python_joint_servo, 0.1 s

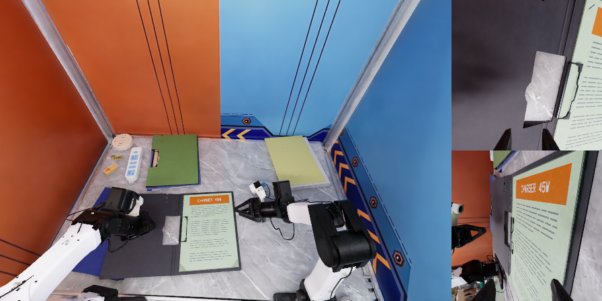R joints 8 102 39 5 -64 29, 297 -112 63, 12 92 -38, 8 -39 -92, 47. L joints -10 68 41 -44 15 -28, 232 214 85, 28 -32 -91, 21 -90 38, 26. Camera -56 -40 835, 65 -2 -76, -2 -100 1
right.servo_j([0.138, 1.779, 0.685, 0.089, -1.110, 0.498])
right.gripper.move(0.047)
left.servo_j([-0.183, 1.186, 0.720, -0.768, 0.265, -0.497])
left.gripper.move(0.026)

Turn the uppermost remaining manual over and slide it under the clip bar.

right.servo_j([0.155, 1.900, 0.871, -0.337, -1.212, 0.240])
right.gripper.move(0.056)
left.servo_j([0.184, 1.008, 0.594, -0.739, 0.557, -0.200])
left.gripper.move(0.032)
